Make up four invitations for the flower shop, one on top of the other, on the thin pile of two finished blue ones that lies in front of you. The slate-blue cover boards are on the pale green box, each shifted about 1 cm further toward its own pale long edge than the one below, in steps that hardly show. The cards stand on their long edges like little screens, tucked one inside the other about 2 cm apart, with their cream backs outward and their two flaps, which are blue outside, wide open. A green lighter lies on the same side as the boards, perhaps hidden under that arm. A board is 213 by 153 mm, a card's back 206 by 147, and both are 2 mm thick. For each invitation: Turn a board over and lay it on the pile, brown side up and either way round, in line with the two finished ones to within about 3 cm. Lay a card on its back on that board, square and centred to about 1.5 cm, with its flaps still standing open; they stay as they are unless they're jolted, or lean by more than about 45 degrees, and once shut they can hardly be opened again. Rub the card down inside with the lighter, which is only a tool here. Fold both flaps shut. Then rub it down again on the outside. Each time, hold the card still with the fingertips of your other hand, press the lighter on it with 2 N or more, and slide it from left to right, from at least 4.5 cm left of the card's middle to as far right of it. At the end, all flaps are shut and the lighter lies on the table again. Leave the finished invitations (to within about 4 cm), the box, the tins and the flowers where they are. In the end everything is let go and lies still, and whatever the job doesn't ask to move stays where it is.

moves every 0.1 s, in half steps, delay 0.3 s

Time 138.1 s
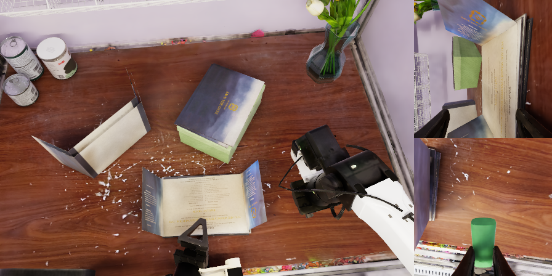C564 R548686300496599512596501527023 L491701287528529592500595470082

R441458515514490505490 L500500500500502500460
R433452516514490505490 L500502500500502500460
R429454516512492505490 L500502500500502502466
R455478511506496500490 L498504500500502502489
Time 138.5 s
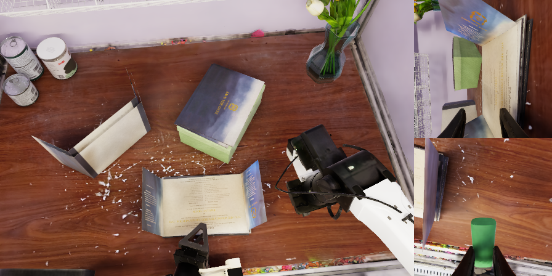C564 R545683301494599515595501530023 L491701287528529592501595470039

R451490507502500500490 L496506502496502504500
R444494507502500498490 L494508504492500506500
R421488509504498500490 L492508506490500507500
R441492511 L492510504490500507500
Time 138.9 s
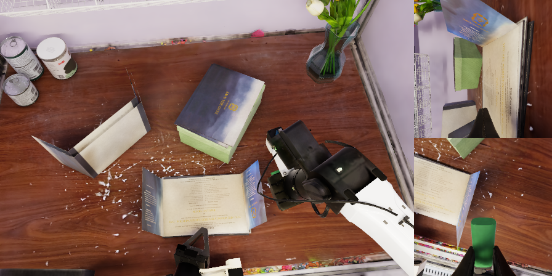C564 R534675303489597522593502536023 L491700287528529592501595470000

R443500509 L492512506483500509500
R437506508500506498490 L494514506477502511500
R417508507 L492512508471502512500
R436510504 L496512504477502511500
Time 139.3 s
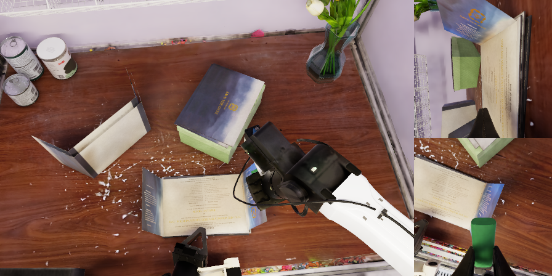C564 R523672303488596524592502540023 L490701287528532590498594467000

R442518505498508498490 L492518502473502514500
R440522504498510498490 L490522501471502516500
R422528505496508496490 L486520505467502518500
R440528504496506496490 L490514501473502512500
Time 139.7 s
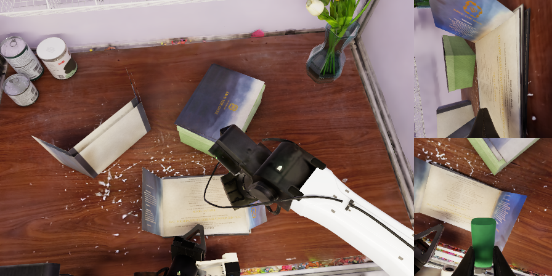C564 R511672303488596524592502540023 L489701288527542587494591458000

R448540505496510496490 L490518499473502514500
R450550503494512496490 L488520497471502516500
R434558506494512496490 L488516501467502516500
R446550505496510498490 L490510499473502510500
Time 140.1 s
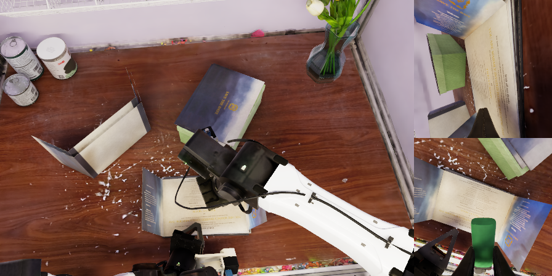C564 R500675303489597523592502538023 L487702290524553581488584448000

R450556505494512498490 L492518496479502509500
R452560505494514500490 L494528494483504509500
R440572506492514500490 L496532496485502509500
R452564503494510498490 L496528500489502509500
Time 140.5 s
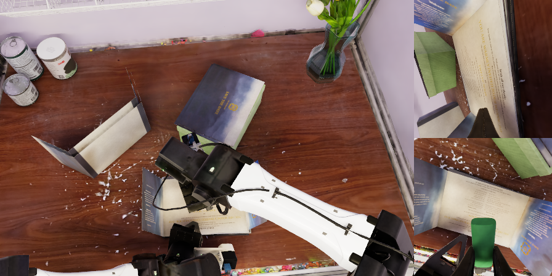C564 R492681303492598520594501535023 L485704291521564574484577438000

R452566499492510498490 L498530498492502508500
R448564499492512500490 L500530498494502506500
R440568500490512501490 L500530498496500506500
R454564497490510499490 L496528500496500506500
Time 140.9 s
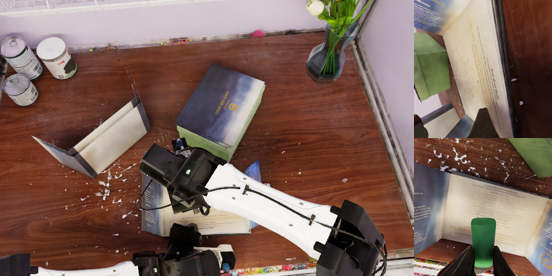C564 R485690303495598517596500529023 L485706290521568571482574435000

R468562494490508499490 L494530500496500506500
R478554495492506500490 L494530500
R478552497494504500490 L494534498496500506500
R482554497494502500490 L494528498496500506500
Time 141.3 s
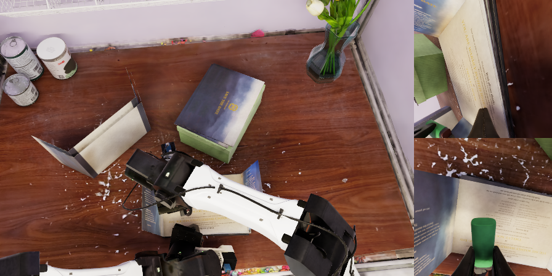C564 R478697303496599515597500525023 L485708290521568570481573435000

R488550497 L494522500
R492542498 L494518500
R498544494 L494518498
R504550492494500496490 L492518498496500506500
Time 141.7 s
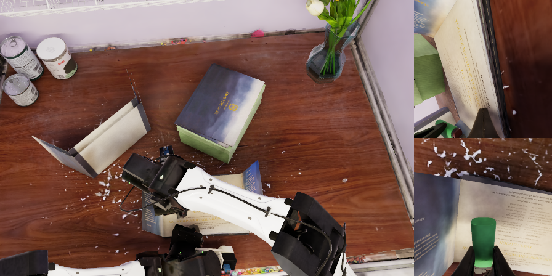C564 R475702303496599514597501523023 L485710290520568570481573435000

R509556488492500494490 L490520497496500506500
R509556488492500492490 L492516498496500506500
R509550488492500494490 L494512500
R509546488492500494490 L494508500
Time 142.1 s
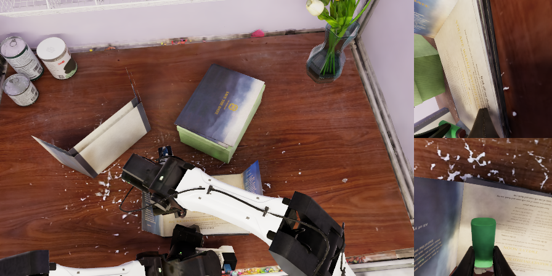C564 R474703304494599515597502523023 L485710290521568570481573434000

R509540488492500494490 L494508498
R509536490492500494490 L494508498
R509536490492500494490 L494508498
R507536490492500494490 L494506498
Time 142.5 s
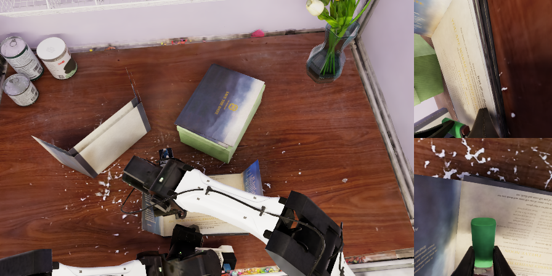C564 R474706304495599515597502522023 L485711290520569570481573434000

R507532490494500496490 L494506498
R506522492 L494506498
R506514494 L494506498
R508514492 L494506498
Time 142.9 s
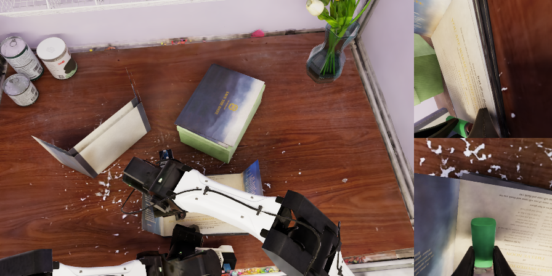C564 R474708303496599514597501522023 L485711290520569570481573434000

R514506499498500496490 L477528485489502513500
R518500503500502494490 L460550472481506523500
R518500503500502494490 L460550472481506523500
R524500503500502492490 L450558465478508529500
R532502502501502490490 L436570456472508534500
R538502502501500486490 L434570456472508536500
R544502501501500484490 L430570458474508537500
R550504499499500482490 L428572458474508539500
R556504499499500480490 L426572458474508539500
R562504498499500476490 L424572457474508541500
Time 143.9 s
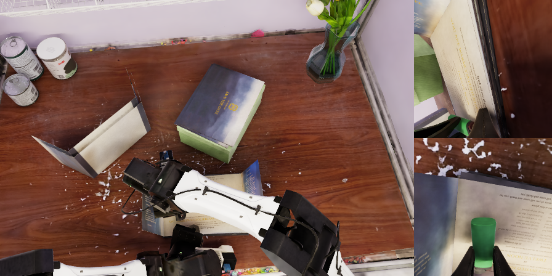C564 R474708303496599513597501522023 L485711290520569570481573434000

R570506498498500474490 L422574457474506541500
R576506497498500472490 L422574457474506541500
R582506497498500468490 L422572457474506541500
R588506497498500466490 L422572457474506541500
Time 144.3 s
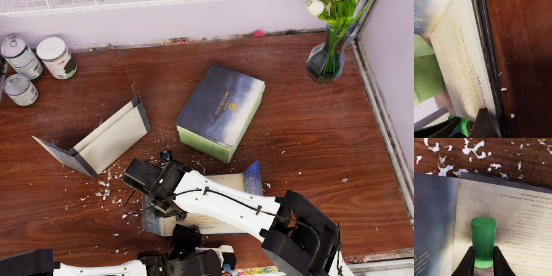C564 R474708303496599514597501522023 L485711290520569570480573434000

R594506498496500466490 L422572457474506541500
R598506498496500468490 L422572457474506541500
R602508498496500468490 L422574457474506541500
R598506498496500468490 L420574457474506541500
